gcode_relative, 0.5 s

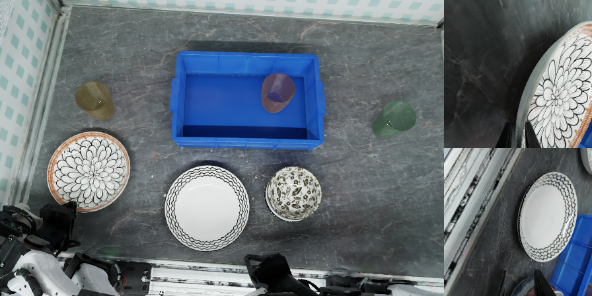R 50 -20 123, 35 49 -79, 70 42 58, 27. L 147 409 31, 63 1 -78, 76 -21 61, 9. Camera 74 53 846, 29 1 -96, 7 -100 1

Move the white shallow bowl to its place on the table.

T1 G91 G1 X17.3 Y28.2 Z-43.0 A0.3 B-0.3 C0.3 S27.8
T2 G91 G1 X-13.9 Y-0.7 Z16.1 A-0.2 B-0.2 C-0.2 S27.7
